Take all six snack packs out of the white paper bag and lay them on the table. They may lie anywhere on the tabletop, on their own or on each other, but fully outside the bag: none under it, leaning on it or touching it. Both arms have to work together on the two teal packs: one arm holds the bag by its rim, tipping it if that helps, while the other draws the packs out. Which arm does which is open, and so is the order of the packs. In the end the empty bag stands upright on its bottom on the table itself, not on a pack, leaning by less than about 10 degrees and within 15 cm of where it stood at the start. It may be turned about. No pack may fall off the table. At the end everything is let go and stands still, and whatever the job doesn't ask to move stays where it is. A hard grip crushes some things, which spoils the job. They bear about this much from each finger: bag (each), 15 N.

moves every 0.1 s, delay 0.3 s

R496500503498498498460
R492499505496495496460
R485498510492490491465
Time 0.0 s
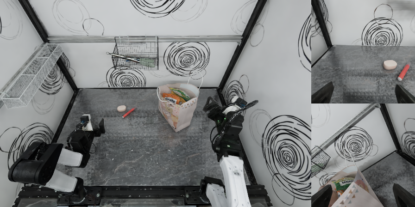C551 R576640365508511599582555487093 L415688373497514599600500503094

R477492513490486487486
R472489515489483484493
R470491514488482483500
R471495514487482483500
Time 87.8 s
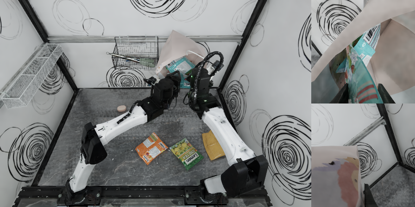C551 R559617394534513593578551464004 L531623394539502592497400504043

R511508505499507499500 L502497502501497497500
R509507504499506499500 L501497502501497496500
R508504503500506499500 L501495501502498496500
R507501501500505500500 L500492500502499496500
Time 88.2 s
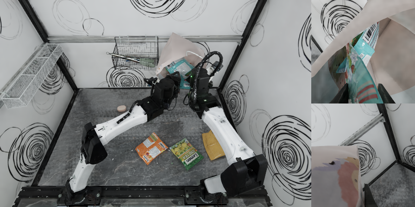C551 R560619395535515592578550462004 L531625394538505592498400506043

R505498499501503500500 L499489499502499496500
R503496499 L499488499503499496500
R502497499 L498489499503499496500
L499491499502500497500
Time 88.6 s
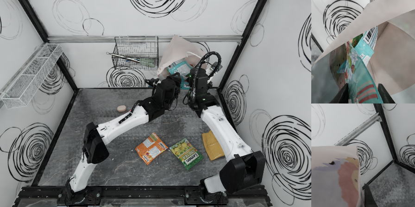C551 R561621396539516591577549459004 L531627395537505593498400507043

L499494499
R500502499 L500496499
R499502499 L500496499
R499502499 L500497499
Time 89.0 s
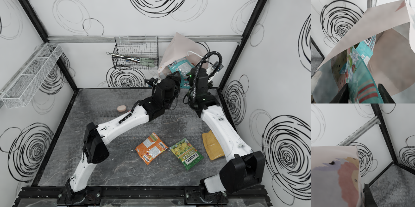C551 R562619396540515591576550458004 L531625395536503593495400505043

R499502499 L500497499
R499502500 L500498499
R499502500 L499498499
R499502499 L499498499
R499502500 L499498499
R499502500 L499498499
R498502500 L499498499
R499501500
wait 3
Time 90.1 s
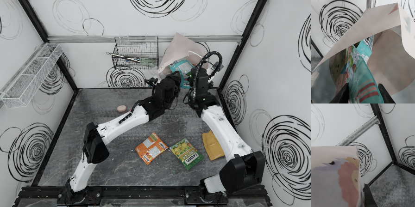C551 R562620396540516590576549458004 L531625395536503593495400505043

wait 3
L496498495501499504500
L493498492501499507500
L485496483502498512500
R500498500 L479493474503497517500
R501496499 L475491465503496517500
R501495499503502500500 L476493464503495516500
R502495500503502501500 L481503471501495515500
